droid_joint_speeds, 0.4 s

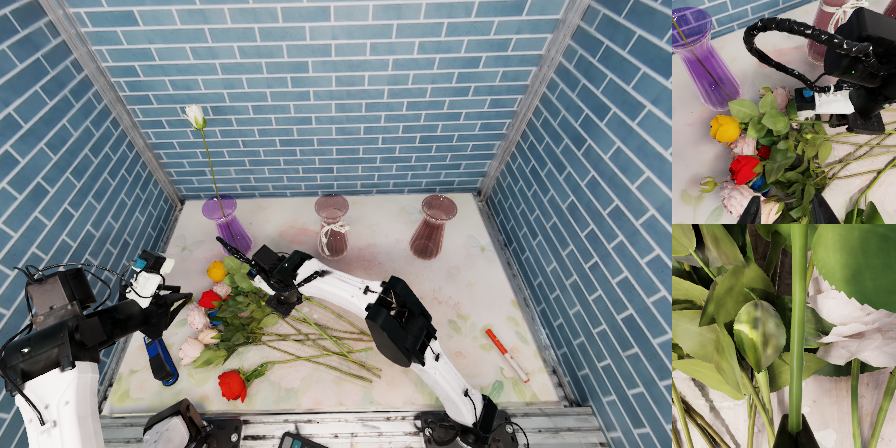R joints 55 135 116 -55 -1 -6, 301 126 58, 14 24 -96, 87 -50 0, 2. L joints 28 51 64 -69 42 44, 221 295 286, 68 -40 -62, -51 -86 -1, 29. Camera -60 -25 846, 63 0 -78, -2 -100 -2

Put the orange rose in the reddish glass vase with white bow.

[0.00, -0.23, -0.21, 0.15, -0.01, 0.00, 1.00, 0.00, 0.00, 0.01, -0.01, 0.01, 0.00, 0.68]
